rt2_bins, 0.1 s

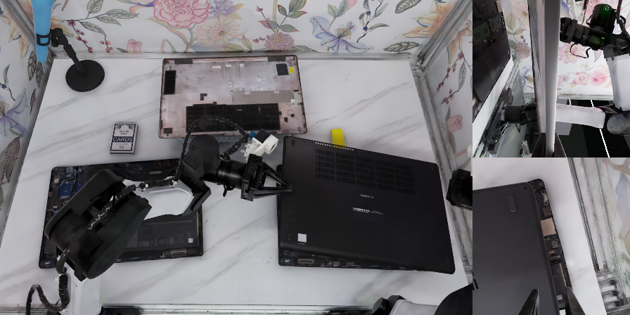R 253 -468 152, 23 -6 -97, -28 -96 0, 21. L 263 -106 174, -25 -97 -1, 2 -1 100, 5. Camera 1 -5 862, 43 0 -90, 1 -100 0

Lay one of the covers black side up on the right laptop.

0 128 128 128 128 128 128 202 128 127 123 129 129 129 255
